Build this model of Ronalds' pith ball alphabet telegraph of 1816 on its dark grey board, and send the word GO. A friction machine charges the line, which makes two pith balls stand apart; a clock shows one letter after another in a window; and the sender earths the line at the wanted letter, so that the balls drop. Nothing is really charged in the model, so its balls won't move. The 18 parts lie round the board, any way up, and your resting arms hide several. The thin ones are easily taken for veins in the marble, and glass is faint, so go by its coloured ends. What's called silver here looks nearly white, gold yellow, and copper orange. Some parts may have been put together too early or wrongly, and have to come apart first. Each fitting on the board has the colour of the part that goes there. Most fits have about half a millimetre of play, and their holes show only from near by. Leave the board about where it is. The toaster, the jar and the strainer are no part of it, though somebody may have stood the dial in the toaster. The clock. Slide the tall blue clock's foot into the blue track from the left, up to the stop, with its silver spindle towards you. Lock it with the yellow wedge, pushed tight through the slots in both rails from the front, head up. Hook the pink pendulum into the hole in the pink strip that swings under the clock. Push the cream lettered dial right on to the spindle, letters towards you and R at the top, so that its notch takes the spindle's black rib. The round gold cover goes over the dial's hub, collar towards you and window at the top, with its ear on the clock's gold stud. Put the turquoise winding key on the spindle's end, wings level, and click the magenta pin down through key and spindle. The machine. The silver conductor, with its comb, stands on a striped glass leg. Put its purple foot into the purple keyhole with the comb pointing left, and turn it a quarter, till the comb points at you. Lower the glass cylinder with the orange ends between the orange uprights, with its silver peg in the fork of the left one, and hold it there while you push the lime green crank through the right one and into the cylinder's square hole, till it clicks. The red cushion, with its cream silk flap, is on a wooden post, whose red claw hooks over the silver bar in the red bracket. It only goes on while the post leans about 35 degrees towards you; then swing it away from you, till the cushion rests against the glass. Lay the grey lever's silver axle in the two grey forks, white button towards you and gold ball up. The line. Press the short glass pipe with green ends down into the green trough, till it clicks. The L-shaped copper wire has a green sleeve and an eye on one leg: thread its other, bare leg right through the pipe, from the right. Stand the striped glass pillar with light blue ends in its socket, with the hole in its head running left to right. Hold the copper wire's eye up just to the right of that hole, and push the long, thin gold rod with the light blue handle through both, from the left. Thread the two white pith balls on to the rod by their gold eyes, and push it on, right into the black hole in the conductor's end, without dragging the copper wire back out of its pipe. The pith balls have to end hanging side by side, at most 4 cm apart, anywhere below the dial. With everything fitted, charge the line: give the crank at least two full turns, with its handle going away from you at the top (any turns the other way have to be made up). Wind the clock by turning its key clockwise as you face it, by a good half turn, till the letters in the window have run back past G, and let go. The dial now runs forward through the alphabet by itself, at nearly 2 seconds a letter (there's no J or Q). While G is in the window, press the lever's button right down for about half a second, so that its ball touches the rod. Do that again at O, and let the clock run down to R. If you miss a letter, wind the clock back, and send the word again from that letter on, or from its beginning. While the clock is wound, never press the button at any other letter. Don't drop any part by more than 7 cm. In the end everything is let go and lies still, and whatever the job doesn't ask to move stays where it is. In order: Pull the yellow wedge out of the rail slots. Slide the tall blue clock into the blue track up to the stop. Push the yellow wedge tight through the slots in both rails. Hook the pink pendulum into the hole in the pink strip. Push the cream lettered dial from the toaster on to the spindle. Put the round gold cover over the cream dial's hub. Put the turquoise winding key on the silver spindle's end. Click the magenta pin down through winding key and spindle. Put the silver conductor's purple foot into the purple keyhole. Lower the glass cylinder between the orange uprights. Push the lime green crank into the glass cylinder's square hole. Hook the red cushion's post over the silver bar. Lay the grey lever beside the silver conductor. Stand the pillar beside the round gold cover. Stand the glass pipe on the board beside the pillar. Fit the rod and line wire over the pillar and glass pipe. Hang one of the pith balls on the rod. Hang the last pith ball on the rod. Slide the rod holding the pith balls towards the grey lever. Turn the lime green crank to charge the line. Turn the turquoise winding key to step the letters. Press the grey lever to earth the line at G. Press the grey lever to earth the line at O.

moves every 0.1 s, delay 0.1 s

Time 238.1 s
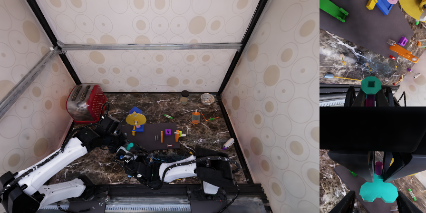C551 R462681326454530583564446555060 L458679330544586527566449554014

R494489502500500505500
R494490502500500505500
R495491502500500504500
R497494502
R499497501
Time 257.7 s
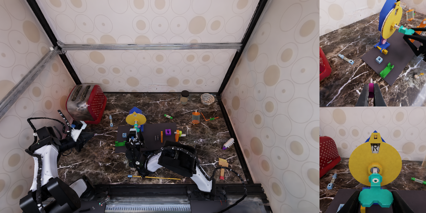C551 R464683353492501600600499508045 L411671340559547566575501433009

L502499500
hold
hold
hold
L499502500
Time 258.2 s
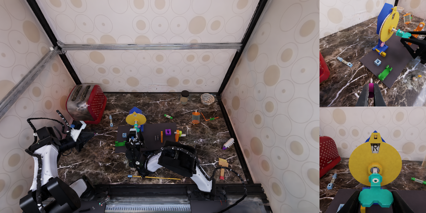C551 R464683353492501600600499508045 L411670340560545566574500433009

L499502500
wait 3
R500500501501500501490
R500500502502500501490
hold
R500498501
R500496501
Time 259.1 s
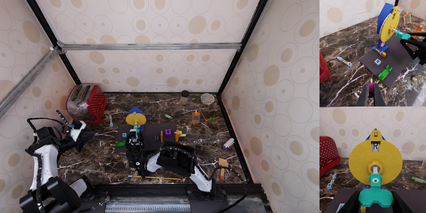C551 R464684353492501600600500508045 L411670340560545566574499433009

R500496501
R500497501
hold
hold
hold
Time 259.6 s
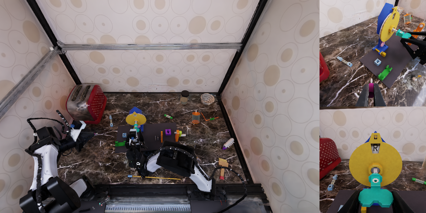C551 R464683353492500600600500508045 L411670340560545566574499433009

hold
R500499500
R500498500
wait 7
R501498500
R501497500
R501497500
R501497500
R501497500
R501497500
R501498500
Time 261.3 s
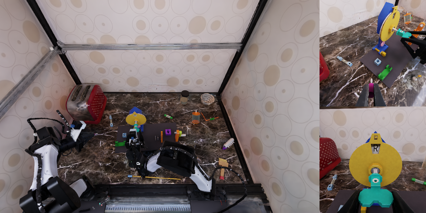C551 R464682353492500600600500508045 L411670340560545566574499433009

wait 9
R500502502
R500502505
R500502505
R499502508
R498502509
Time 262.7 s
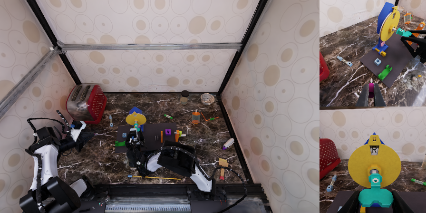C551 R465682354492500600600500508045 L411670340560545566574499433009

R497502508
R497501509
R496502511
R496502511
R500500500
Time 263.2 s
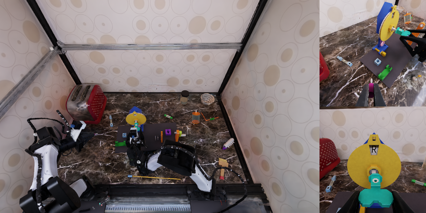C551 R465682355492500600600500508045 L411670340560545566574499433009

hold
R500500500
hold
R499501498
R497502496
R497502496
R498502499
R499502501
R499503501
R499503501
R498503501
R498503501
R496503499
R495502498
R496501499
R496500499
R497500500
R499500501
hold
R500500501
R500502501
R500503501
R499504500
R497505498
R496504498
R495504499
R495502500
R494500500
R496500501
R498500501
R500500501
R501500501
R502502501
R502503501
R500503500
R497503499
R498503501
R499503503
R499503503
R498503502
R499503502
R499503502
R499503502
R498502502
R499502502
R499502501
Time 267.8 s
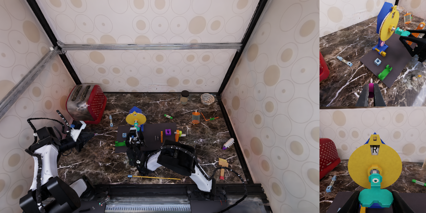C551 R464682355492500600600500508045 L411670340560545566574499433009

hold
hold
hold
R500500503
R500500505
R500500507
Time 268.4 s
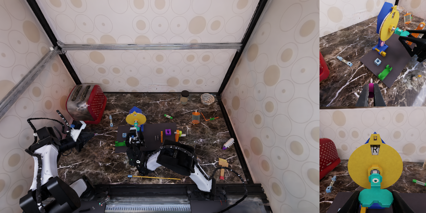C551 R464682355492500600600500508045 L411670340560545566574499433009

R500501508
R500501509
R499501509
R499500508
R499500508
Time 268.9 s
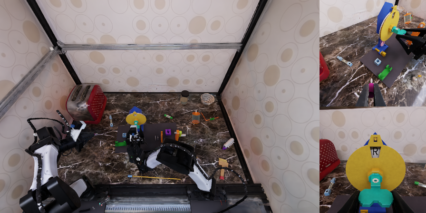C551 R464682359491499600600501509045 L411670340560545566574499433009

R499500505
R499501503
R500501502
R500501502
R500501502
R500501502
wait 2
R500500500500500500490
hold
R500500499
hold
R500500499500500500514
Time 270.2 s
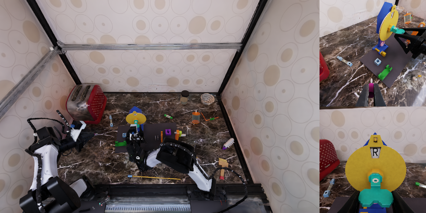C551 R464682360491499600600501509045 L411670340560545566574499433009

R500500499500500500508
R500500499500500500505
hold
hold
hold
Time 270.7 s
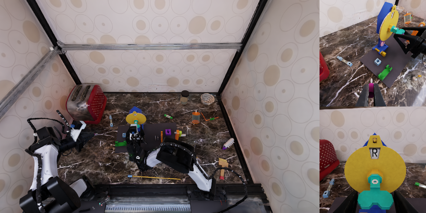C551 R464682360492499600600501508053 L411670340560545566574499433009

hold
R500500491
R501500486
R501500483
R502499484
R504497486
R505495488
R505495487
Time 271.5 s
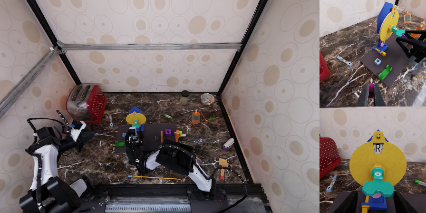C551 R463684356490500600600500510053 L411670340560545566574499433009

R506494487
R506493487
R506492488
R506491491
R506491494
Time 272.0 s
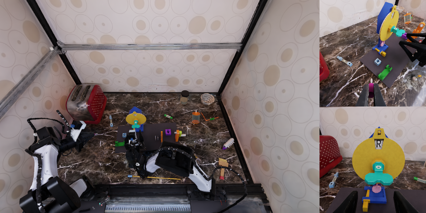C551 R463685352490500599599499510053 L411670340560545566574499433009

R506490496
R506490496
R506490496
R505490496
R504490497
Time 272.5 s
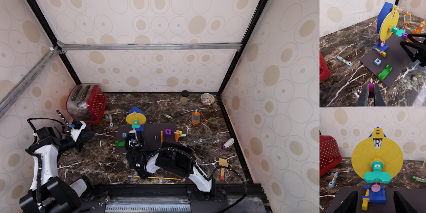C551 R464685352491500600600499509053 L411670340560545566574499433009

R502490498
R502494499
hold
R500502500
R499502500
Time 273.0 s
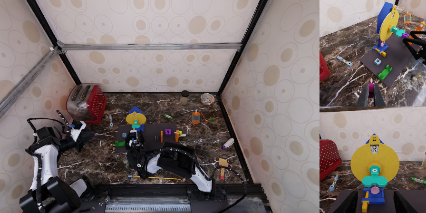C551 R465682351492499600600502508053 L411670340560545566574499433009

R499502500
R499502500
R499502500
R499502500
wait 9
R501503493498496499500 L502501505494493501492
R503504485497493497500 L504503511487485503492
R515503484494487495500 L512501515484479505492
R524496488492482496500 L516498519482474505492
R541490498489478496500 L519497522480469506492
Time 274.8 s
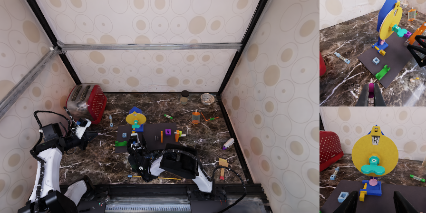C551 R468685346484504599599494516053 L417670341554554564578495438009

R550490504486474495500 L521496525479465506492
R560496507485473493500 L526488528478463509492
R560501503484471492500 L529482531479460511492
R556507495484470491500 L535481531478460513492
R553510489483470490500 L538484528476460514492
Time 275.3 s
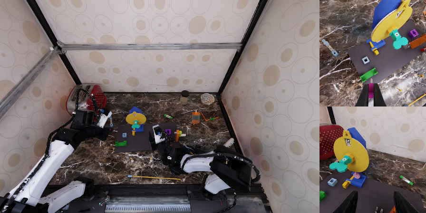C551 R495677350461518591591495540053 L438668348534578553590489459009

R548511483485470491500 L537489526477462514492
R545513479485470491500 L537491524479465513492
R541516474486471491500 L529502521482471511492
R537516470486471492500 L524510518484476510492
R535508469488472495500 L513518514488482509492
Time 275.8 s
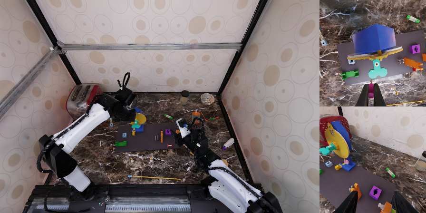C551 R523674351447531579582494557053 L461666361509594534599493492009

R535497469491473498500 L507521512492487508492
R533492470494475499500 L499514506496491506492
R530492469495476500500 L496504503500495505492
R522493470496478500500 L496496503502497503492
R519495471495480501500 L497496503503498503492
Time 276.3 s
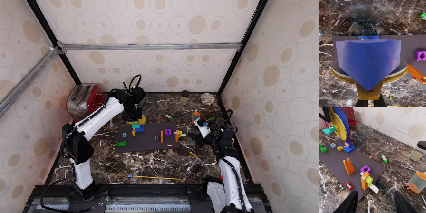C551 R546673347439543567572495569053 L465673364501597523600498505009

R517493477496484502500 L497496504503498503492
R518489483498488502500 L497496504503498503492
R508490486500491503500 L497496504503499503492
R498491487501493504500 L498498502502499503492
R491492488501495505500
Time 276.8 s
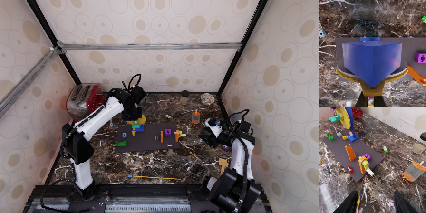C551 R557673344434550557564497577053 L464672365499597525600499507009

R492491493501497506500
R494491496501498506500 L500502500
R494491497501498506500 L500502501
R496492498500499505500
R498495499500500503500
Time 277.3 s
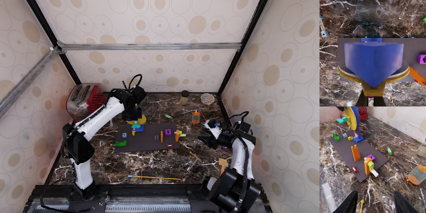C551 R555672342430547554561498580053 L463672365497597526600501507009

R499498499
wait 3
L501501501500501499492
L501503501499501498492
L502503501
L503503500
L503503500
L503503500
L502503500
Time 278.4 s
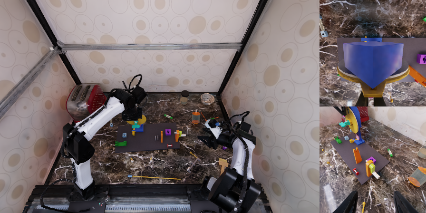C551 R555670342429546554560499580053 L464672365497597525600501507009

L502503500
L502503500
L501503500
L499503499
L499503499
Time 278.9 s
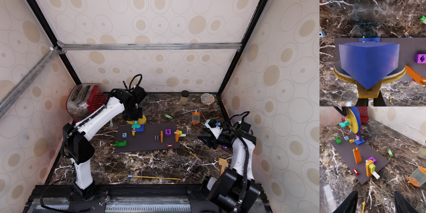C551 R555670342429546554561499580053 L465672365499597525600499506009

L498502500
hold
hold
hold
hold
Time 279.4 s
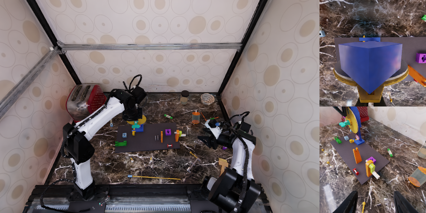C551 R555671342429546554561499580053 L464673365499597525600500506009

hold
L499500500
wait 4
L500501500
L501502499
L502504499
L502504499
L502504499
L502503499
L501501499
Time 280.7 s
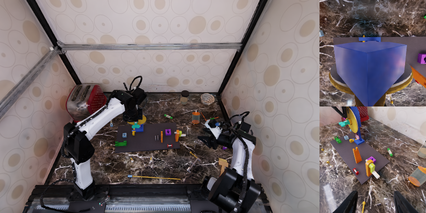C551 R555671342430546554561499580053 L464676365499597524600500506009

L501499499
L501498499
L501497499
L501497499
L501496499
L501496499
L501497499
L501497499
L500497499
L500497500
L499497500
L500497500
L500497500
L500497500
L499498500
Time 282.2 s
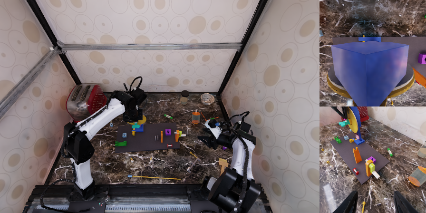C551 R555671342430546554561499580053 L464676365499597524600500506009

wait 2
L500501500
L500502500
L499502500
L499502500
L499509501
L500510501
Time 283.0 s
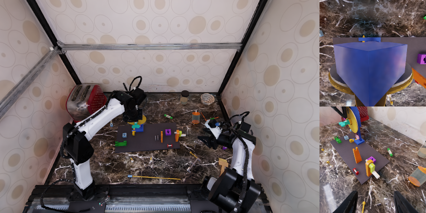C551 R555671342430546554561499580053 L464676365499597525600499507009

L500510501
L500508501
L500507501
L500508500
L500509500
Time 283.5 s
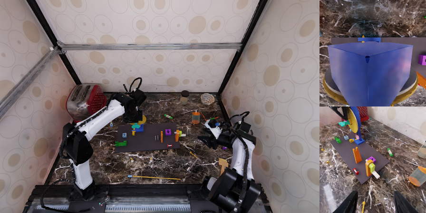C551 R555671342430546554561499580053 L464678365499597525600499507009

L500511501
L500513501
L500514501
L500516501
L500518501
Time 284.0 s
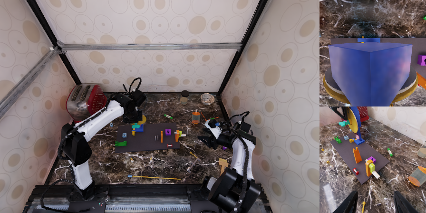C551 R555671342430546554561499580053 L464678365500596527600498507009

L500519501498501502492
L501520501497501502492
L501522501497501502492
L501523501496501503492
L501523501496501503492
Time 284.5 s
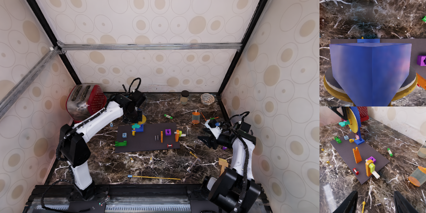C551 R555671342430546554561499580053 L464678365501596529600497506009

L501524501496501503492
L502525501496501503492
L502526501495501503492
L500500500500500500492
hold
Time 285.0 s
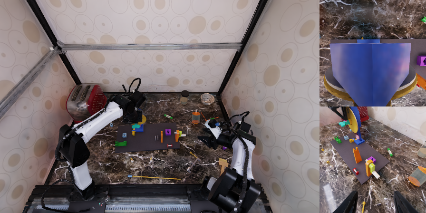C551 R555671342430546554561499580053 L464678365501596530600497506009

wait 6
L500501500500500500514
L500501500500500500510
L500501500500500500508
hold
hold
hold
hold
L500493498
L500486496
L500479493
